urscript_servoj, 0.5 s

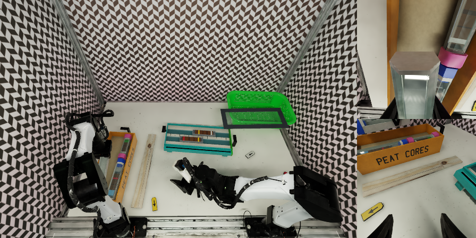R joints 68 87 38 22 8 2, 177 82 135, 45 77 -46, 87 -49 2, 56. L joints 22 92 74 -70 0 17, 267 415 130, 1 1 -100, 8 -100 -1, 37. Camera -129 80 883, 63 -1 -77, -1 -100 1
servoj([1.1872, 1.5138, 0.6579, 0.3818, 0.1389, 0.0304]) # right
rq_move(102) # right
servoj([0.3896, 1.6078, 1.2938, -1.2288, 0.0058, 0.2899]) # left
rq_move(154) # left

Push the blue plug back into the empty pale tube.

servoj([1.1872, 1.5138, 0.6579, 0.3846, 0.1389, 0.0304]) # right
rq_move(101) # right
servoj([0.4560, 1.5172, 1.1547, -1.1495, 0.0304, 0.5060]) # left
rq_move(187) # left
